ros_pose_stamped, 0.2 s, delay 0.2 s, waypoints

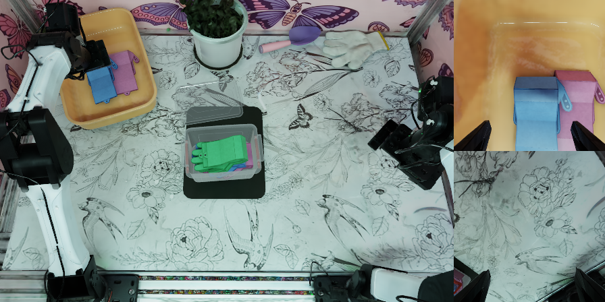R 263 -360 175, 14 -7 -99, -68 -73 -4, 91. L 583 385 80, 48 15 -87, 35 -94 3, 86. Camera 5 5 864, 38 0 -93, 0 -100 1
right_pose: {position: {x: 0.2631, y: -0.3602, z: 0.1749}, orientation: {x: 0.927, y: -0.368, z: 0.078, w: 0.007}}
right_gripper: {position: 0.0906}
left_pose: {position: {x: 0.5830, y: 0.3849, z: 0.0799}, orientation: {x: -0.950, y: -0.175, z: -0.256, w: 0.029}}
left_gripper: {position: 0.0863}

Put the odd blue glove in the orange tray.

right_pose: {position: {x: 0.2637, y: -0.3594, z: 0.1753}, orientation: {x: 0.928, y: -0.366, z: 0.073, w: 0.007}}
right_gripper: {position: 0.0914}
left_pose: {position: {x: 0.5181, y: 0.3648, z: 0.1136}, orientation: {x: -0.952, y: -0.175, z: -0.250, w: 0.015}}
left_gripper: {position: 0.0866}
